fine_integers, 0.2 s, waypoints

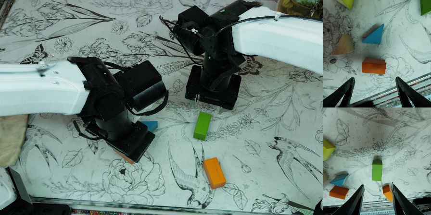R 254 -72 93, 3 0 -100, -22 -97 -1, 55. L 162 106 70, 14 -6 -99, -49 -87 -2, 83. Camera -158 12 701, 55 3 -83, 6 -100 1
25366,-7208,9310,-31161,3510,-422,5517,16194,10590,6967,30088,-7994,2426,8311

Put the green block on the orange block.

24724,-7234,7776,-31236,3922,48,5468,16763,10720,7327,29423,-8765,2855,8335
